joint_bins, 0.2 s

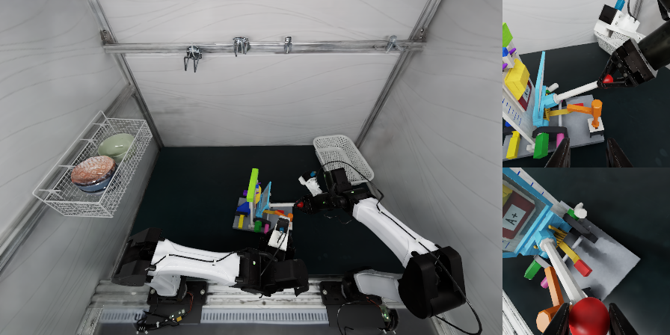R joints 15 72 51 -37 -30 -2, 272 -145 157, 31 61 -73, 50 -76 -41, 31. L joints -93 87 63 -25 -64 -46, 138 -54 223, 89 -31 -34, -34 -94 -1, 33. Camera -134 37 862, 65 1 -76, 0 -100 -1

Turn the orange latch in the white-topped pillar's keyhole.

133 131 136 120 135 130 68 128 128 128 128 128 128 90
